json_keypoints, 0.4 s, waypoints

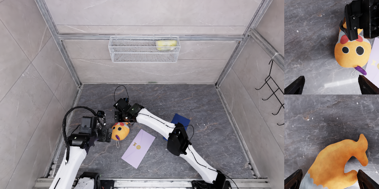R 379 177 71, 40 29 -87, 18 -96 -23, 90. L 246 277 150, 56 -10 -82, -17 -99 0, 89. Camera -112 65 905, 64 0 -77, 0 -100 1
{"right": {"points": [330.9, 142.3, 175.7, 369.3, 229.6, 84.3, 388.9, 124.3, 58.4]}, "left": {"points": [179.2, 289.3, 249.1, 236.7, 223.5, 150.4, 255.3, 331.0, 149.9]}}

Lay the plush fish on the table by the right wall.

{"right": {"points": [338.3, 149.0, 151.6, 377.4, 235.7, 60.1, 396.7, 130.2, 34.7]}, "left": {"points": [178.2, 288.6, 248.5, 236.6, 222.4, 150.2, 255.1, 331.0, 149.9]}}
